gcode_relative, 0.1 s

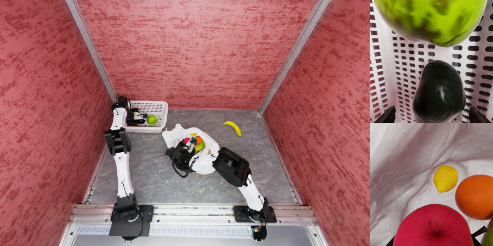R 378 33 75, 93 -18 -32, -31 -86 -40, 57. L 600 399 49, 44 -20 -87, -89 1 -46, 74. Camera -125 56 883, 64 -1 -77, 0 -100 1

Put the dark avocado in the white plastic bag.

T1 G91 G1 X12.2 Y-1.8 Z-6.8 A-0.3 B0.3 C-0.2 S16.1
T2 G91 G1 X0.5 Y0.1 Z-3.6 A0.0 B0.0 C0.0 S74.4
